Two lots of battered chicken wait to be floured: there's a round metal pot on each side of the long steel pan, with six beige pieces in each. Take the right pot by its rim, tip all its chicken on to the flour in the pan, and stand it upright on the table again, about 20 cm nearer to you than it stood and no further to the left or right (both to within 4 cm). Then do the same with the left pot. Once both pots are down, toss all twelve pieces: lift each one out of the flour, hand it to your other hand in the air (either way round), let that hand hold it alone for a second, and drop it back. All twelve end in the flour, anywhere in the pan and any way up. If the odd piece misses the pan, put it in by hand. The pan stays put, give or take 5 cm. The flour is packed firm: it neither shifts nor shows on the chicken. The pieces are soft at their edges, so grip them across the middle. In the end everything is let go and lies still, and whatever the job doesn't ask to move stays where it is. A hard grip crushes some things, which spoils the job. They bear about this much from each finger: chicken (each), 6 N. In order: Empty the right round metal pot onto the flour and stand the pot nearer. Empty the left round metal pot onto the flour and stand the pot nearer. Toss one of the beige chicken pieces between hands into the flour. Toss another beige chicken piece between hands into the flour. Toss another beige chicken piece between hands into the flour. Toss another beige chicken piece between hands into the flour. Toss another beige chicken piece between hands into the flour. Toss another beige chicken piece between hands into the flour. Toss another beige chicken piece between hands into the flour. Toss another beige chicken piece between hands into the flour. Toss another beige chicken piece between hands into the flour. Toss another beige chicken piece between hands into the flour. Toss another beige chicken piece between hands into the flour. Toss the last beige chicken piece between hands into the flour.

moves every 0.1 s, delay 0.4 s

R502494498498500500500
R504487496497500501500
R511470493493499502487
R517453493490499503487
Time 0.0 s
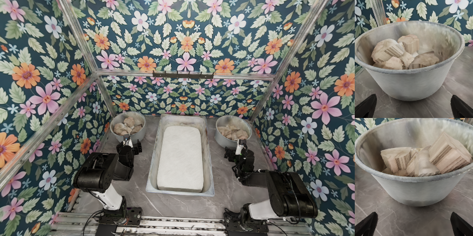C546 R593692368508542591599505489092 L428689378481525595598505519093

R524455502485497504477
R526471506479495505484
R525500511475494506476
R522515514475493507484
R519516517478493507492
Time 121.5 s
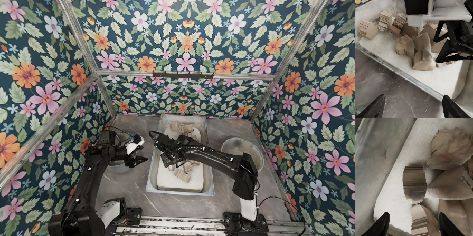C546 R494674340485594530591501542062 L460661340576557533544494410072

R494521510
R494517509
R496518508
R498520506
R499519505
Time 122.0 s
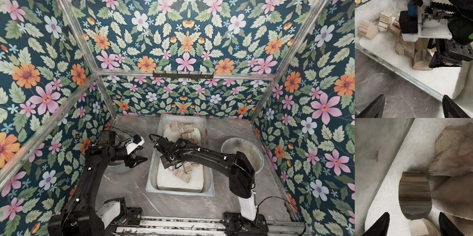C546 R493683342485594530590500543062 L460661340576557533544494410072

R499518505
R499518505
R500518505
R500516504
R500513503
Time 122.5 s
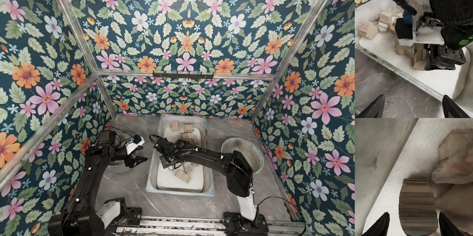C546 R491687344484594531590501544062 L460661340576557533544494410072

R501510503
R501509502
R502509502
R502509502
R502509501
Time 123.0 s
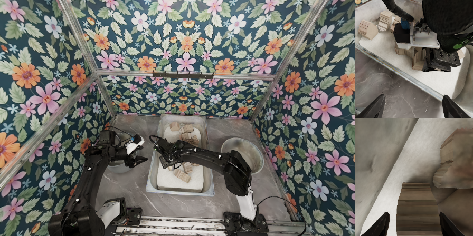C546 R491689345483594531590501544062 L460661340576557533544494410072

R500506500
R499503499
R498500498
R499499498
hold
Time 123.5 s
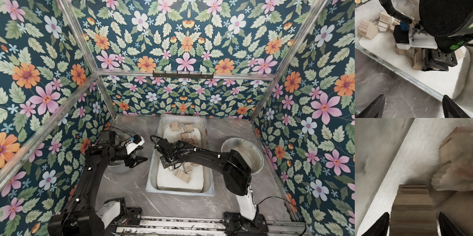C546 R491691346484594531590501543062 L460661340576557533544494410072

hold
hold
hold
R500499500500500500478
R500499500500500500478
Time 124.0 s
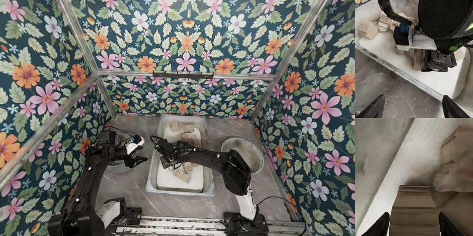C546 R491692346484594531590501543062 L460661340576557533544494410072

R500499500500500500488
hold
hold
hold
R500499500500500500495
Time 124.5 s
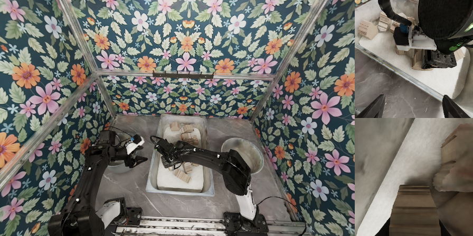C546 R491692346484594530590502543040 L460661340576557533544494410072

R500499500500500500495
hold
hold
hold
hold
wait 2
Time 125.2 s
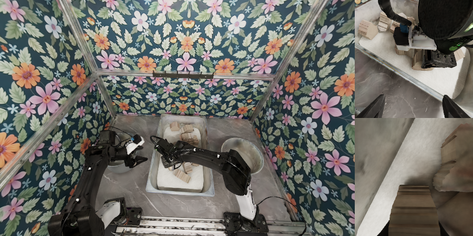C546 R491692346484594530590502543037 L460661340576557533544494410072

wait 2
R500496500 L503499501
R500492500 L506498501
R501483500 L514495503502501500500
R501474501500500502500 L521493504503501499500
R503467504500501509500 L526492506504500500500
R506464506499501514500 L527494509503499500500
R512461509498502520500 L528497511502497500500
R512459510498502525500 L527499513501496500500
R509461510498501528500 L526499514502496499516
R505462509498500529500 L526498516503496499516
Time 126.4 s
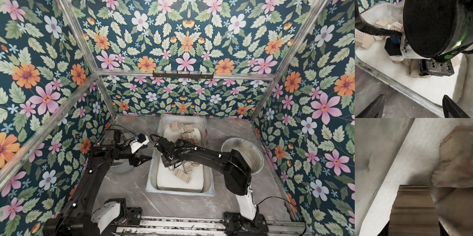C546 R492689345483595528590503543037 L468657340578554531539497408072

R502462509499500530500 L527500517503496499509
R501461509499499531500 L528502518503496500500
R500460509500499531500 L527504518504496500500
R498461509500499529500 L523504518504495500500
R495464507501499525500 L518503517504495499500
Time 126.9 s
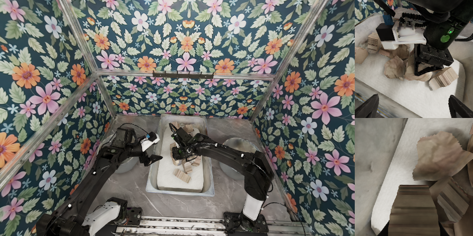C546 R502679349463590525589527536037 L480655342580552530536499407087

R494467505501499522500 L514504515504495499500
R495470503502499520500 L512505513503496500500
R496472503502499518500 L510507511503496500500
R497473503503499516500 L509507511502497500500
R496472504503499515500 L508506510503497500500
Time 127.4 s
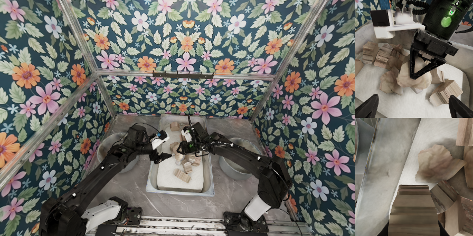C546 R507671352441578523580551532037 L491655345581550530535501406088

R495475503503499513500 L506505508502497500500
R496476503503499513500 L506505507502497500500
R497476503503499513500 L507506508502497500500
R498478502504499511500 L506507507502497500500
R497478502504499510500 L504507506502497501500
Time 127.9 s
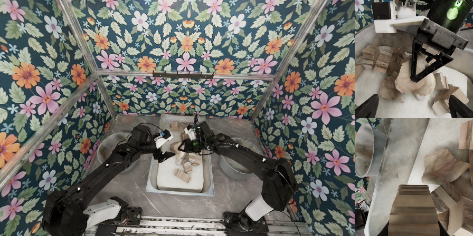C546 R508668353432570522573562529037 L495656347581549531535502406088

R495479501505499508500 L501505505502497501500
R495481501505499507500 L500505505
R496482501505499507500 L500505504
R496482501505499507500 L500505504
R496484501504499506500 L500504503
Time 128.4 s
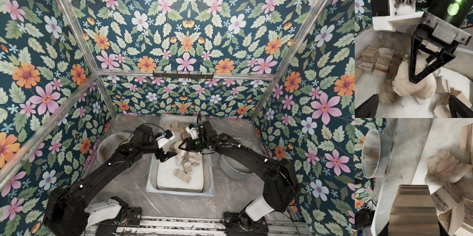C546 R509666354428566522569566528037 L497656348581549532535503406088

R497489502503500504500 L500503502
R498495502 L500501502
hold
hold
hold
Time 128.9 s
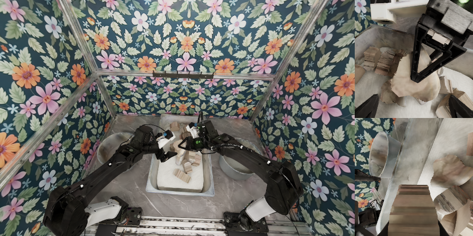C546 R508662354425562523566569531037 L497657349580549534537505407088

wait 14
L505501501499501499500
L509502504498502499500
L516505507498502499500
L519503509
L520497511503502497500
L515491512505500497500
L512489513505499497500
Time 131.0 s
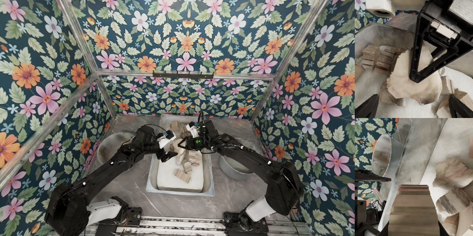C546 R508661354424560524565569532037 L498660350580551533537503407088

L511488512505499497500
L511488513505499497500
L510489513505498498500
L510489512505498498500
L509488511505498498500
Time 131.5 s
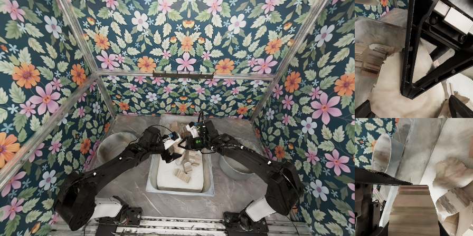C546 R508661354424560524565569532037 L504665350581552529534500406088

L508489511505498498500
L506488511505498498500
L504487510505498498500
L503486509504498498500
L503486508504498498500
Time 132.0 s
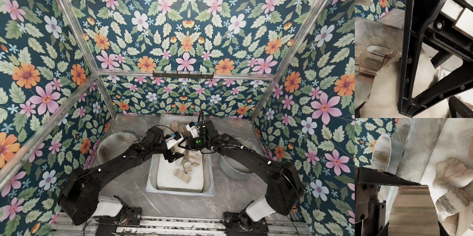C546 R508661354424561524565569532037 L506666351581552528533500406088

L503486508504498498500
L503487508504499498500
L502489507504499499500
L501493504
L500498502
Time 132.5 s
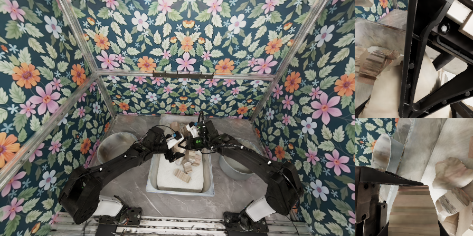C546 R508661354424561524565569532037 L507666352581551529534500406088

hold
hold
hold
L500500500500500500485
L500501500500500500485
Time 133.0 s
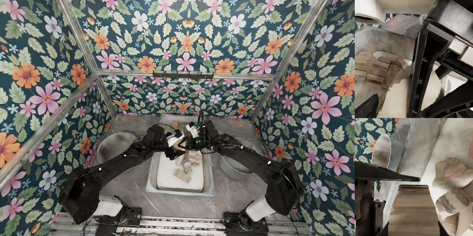C546 R508661354424561524565569532037 L508663354581549532535503406088

L500501500500500500491
hold
hold
hold
L499501500500500500495
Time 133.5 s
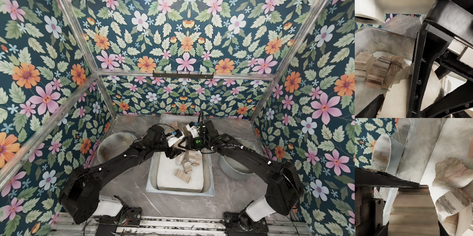C546 R508661354424561524565569532037 L508663354581549532535503406074

L500501500500500500495
hold
hold
hold
hold
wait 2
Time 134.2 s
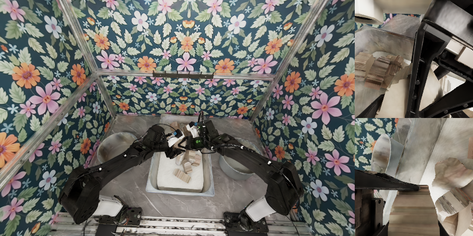C546 R508661354424561524565569531037 L508663354581549532535503406070

hold
hold
R500500499500500500515
R500500499500499500515
R500500499500499500509
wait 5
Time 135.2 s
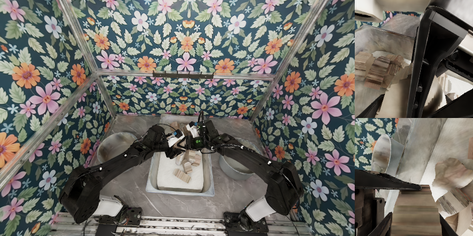C546 R508661354424560524565569532051 L508664354581549532535503406070

R504499499
R507495498
R519487495
R528477492502500500500
R538473496507497499500
R542473500512494497500
R532482501510494497500
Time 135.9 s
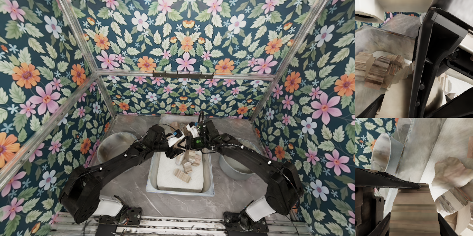C546 R509661354424561523565569532051 L508664354581549532535503406070

R528497506511492495500
R527507512513490494500
R525508515514490494500
R525514522515490493500 L499499500
R522518524515488492500
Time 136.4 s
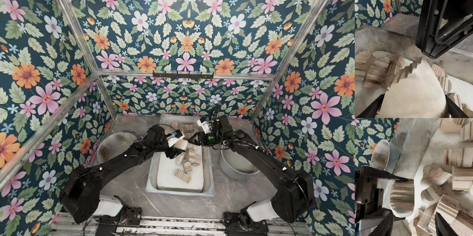C546 R523654356426561528567564538051 L508664354581549532535503406070

R515514518512490494500
R510509513510492496500 L496504509501500504500
R504504506508493498500 L493510519501499509500
R500501503505495500500 L488516531502499514500
R499501502503497500500 L485521540502498518500
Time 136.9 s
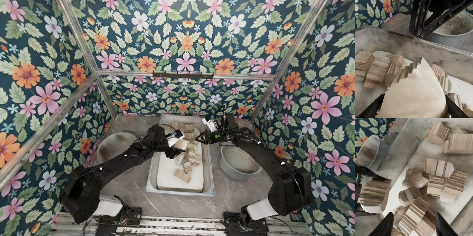C546 R534659364429563531568551553051 L508664354581549532535503406070

R499500502 L483522540503498519500
R499499502 L482524539503498520500
R499499502 L481525539502498521500
R499499502 L481525538502497520500
R499499502 L480526539502497521500
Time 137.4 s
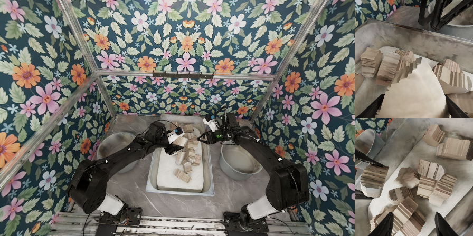C546 R536661366429563531566545561051 L506667363575557534535509407070

L479527538502497522500
L479526538502497521500
L479525536501497520500
L480523531501498519500
L482521527500498517500
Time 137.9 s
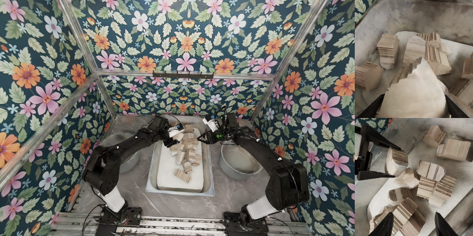C546 R536661367429563531565544561051 L501675377560569539534522409070

L484518522500498514500
L485516518499498512500
L488513513499498510500
L489512511498498508500
L490512510498498508500
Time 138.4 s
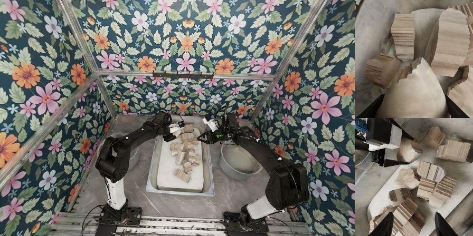C546 R536660367428563531565544562051 L497681389546577543531532410070

L491512511498498507500
L491512511498498507500
L490512511498498507500
L491512510498498507500
L491511508498498506500
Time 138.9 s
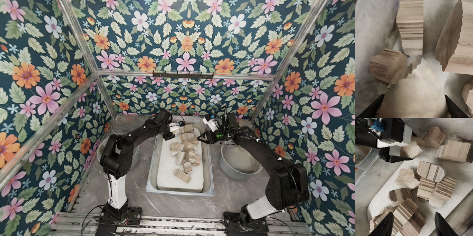C546 R536660367428563531565544562051 L494684394539580545529536411070

L493510505498499505500
L493508504498499504500
L494508503497499503500
L494508503497499503500
L494508503497498503500
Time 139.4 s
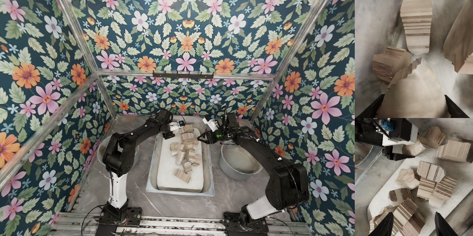C546 R536660367428563531565544562051 L493685397535582546528538412070

L495507502498499502500
L497505500
L498502500
hold
hold
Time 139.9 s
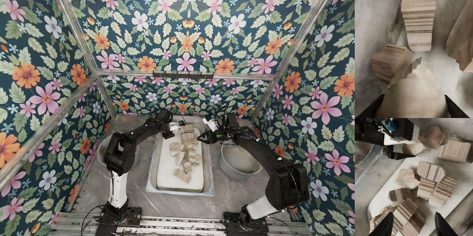C546 R536660367428563531565544562051 L492686398533583546527538412070

hold
hold
L501500501500500500516
L501500501500500500516
L501500500500500500510
L500503498
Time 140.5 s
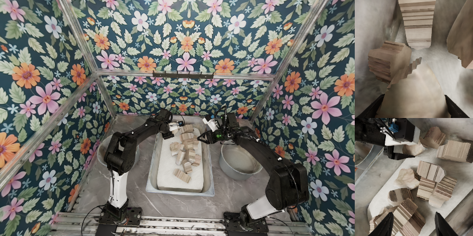C546 R536660367428563531565544562051 L492687398532584545527537411070

L499503497
L499501497
L496491493
L494481488498501501500
L492471478494504501506
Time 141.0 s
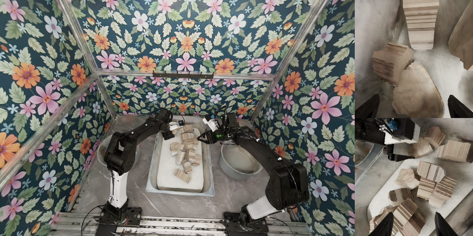C546 R536660367428563531565544562051 L492686399532583546527538412086

L491458471491506500506
L494459475493506499500
L497464464489509499500
L499475452484513499500
L500485456484511500500
L503489452483512499500
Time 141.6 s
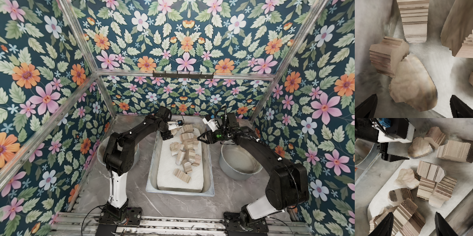C546 R536660367428563531565544562051 L489682395531586540524533409091

L504491452483512499500
L506493453484512498500
L508496459486511498500
L509500464487510498500
L511501469488509498500
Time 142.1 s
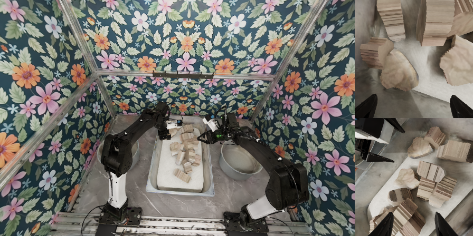C546 R536660367428563531565544562051 L488676385533592523514520403091

L511502473489509498500
L510504476490507498500
L509507478491506499500
L509507480491506499500
L509509481491506499500
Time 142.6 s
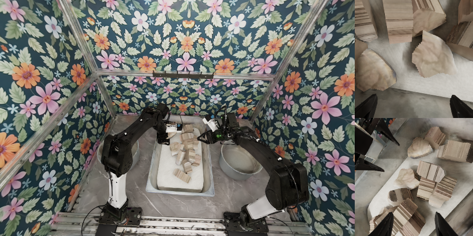C546 R536660367428562531565544562051 L488676376533594509505507400091

L509510482490505499500
L508507483491505498500
L507503485493504498500
L507500486495503498500
L506499487495503498500
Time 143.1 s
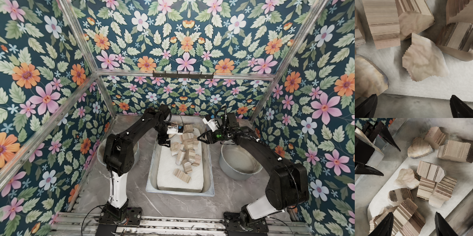C546 R536660367428562531565544562051 L490678373533594501500501400091

L506498487495502498500
L506499488495502498500
L505499489496502498500
L504499493497501499500
L501499496
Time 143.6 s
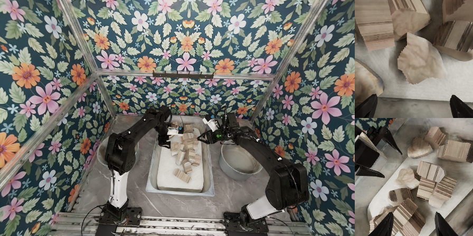C546 R536660367428562531565544562051 L490680372533594498498498400091

hold
hold
hold
hold
hold
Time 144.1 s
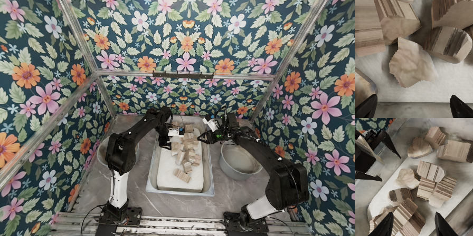C546 R536660367428562531565544562051 L492679369535594493496494400091

L502505501
L505509502
L509521501499500500500
L513530501
L510529499
L509528499
L508523501
L507522501
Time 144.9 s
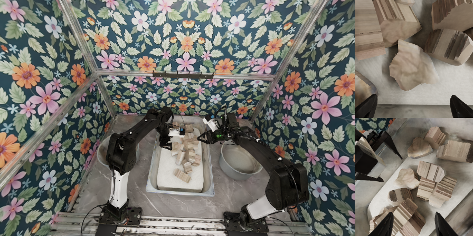C546 R536660367428562531565544562051 L493681369535594493495495400091

L506521500
L505520500
L504517500
L503516500
L503516499
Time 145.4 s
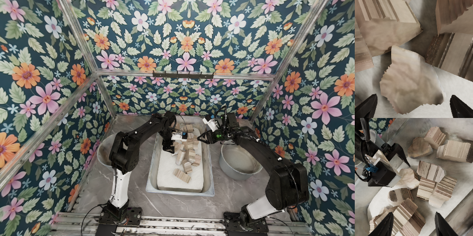C546 R536660367428562531565544562051 L497689369535593492494494400091

L502516498
L502515498
L501515498
L501512498
L500511498
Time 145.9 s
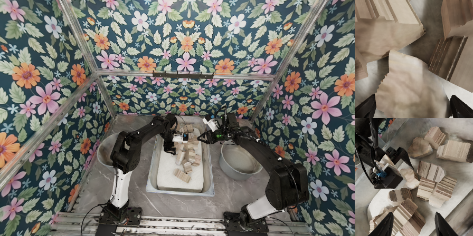C546 R536660367428562531565544562051 L498693369535593492494494400091

L499509498
L498509498498498502500
L498509497498498502500
L498509497498498502500
L498507498
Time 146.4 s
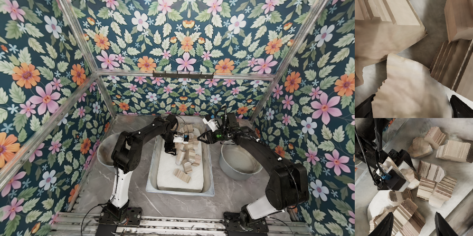C546 R536660367428562531565544562051 L499695369535593493494494400091

L499504499
L499502500
hold
hold
hold
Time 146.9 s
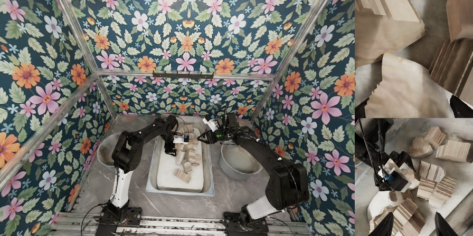C546 R536660367428562531565544562051 L499697368535593491496492400091

hold
hold
L500499500500501500493
L500499500500501500493
hold
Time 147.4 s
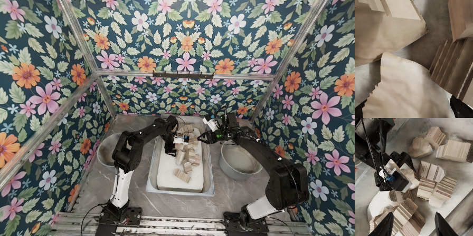C546 R536660367428563531565544562051 L499697368534594491496492400091

hold
hold
hold
L500499500500500500495
L500499500500500500495
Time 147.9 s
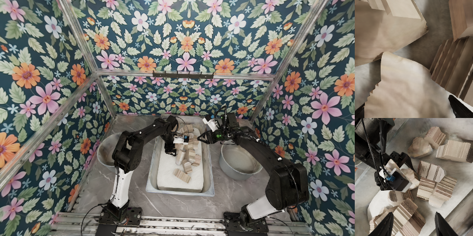C546 R536660367428563531565544562051 L499697368534594492496492400085

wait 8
R499499499499501501500 L500496501
R498498498497502502500 L500493501
R495494496493505506500 L501482501
R493490494490508508500 L501472502501500499500
R489486492487510511500 L502461502502500495500
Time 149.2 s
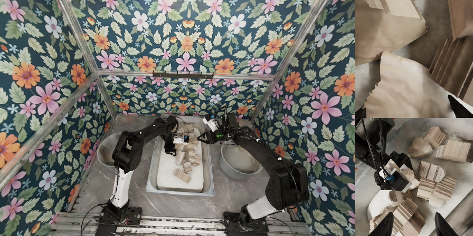C546 R536660367428563531565544562051 L499697368534594491496492400081

R487483491486511513500 L503454500502500491500
R487482491491508511500 L502462497501500492500
R485481491491508512506 L506453496502501485500
R484482491490509512506 L508444499503500480500
R487486492492508510500 L507448500503500481500
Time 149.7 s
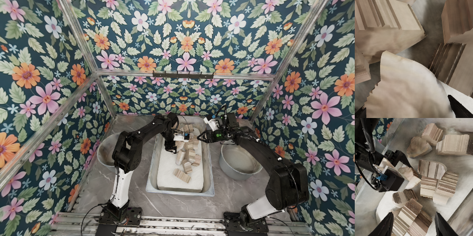C546 R535660367428562531568555549051 L499691369534594491496492400081

R485489493491509511500 L511444501504500478500
R484490494490509511500 L514443500504501476500
R486490495492508510500 L513451498504501478500
R486491498493508510500 L515451500505500478500
R488492499494508509500 L516453500505500478500
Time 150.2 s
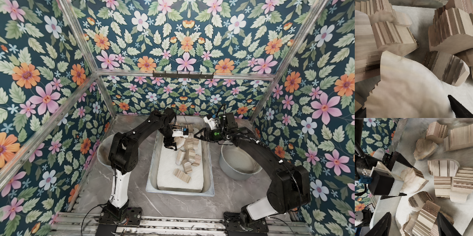C546 R531656365424558531565568532057 L501680368545589490495492400081

R488493499494507509500 L516456501504500479500
R490492499496506508500 L513461501503500481500
R490495501496507508500 L513470501503499482500
R489497501495507508500 L513475501504499482500
R489497501495507507500 L514479500504499482500
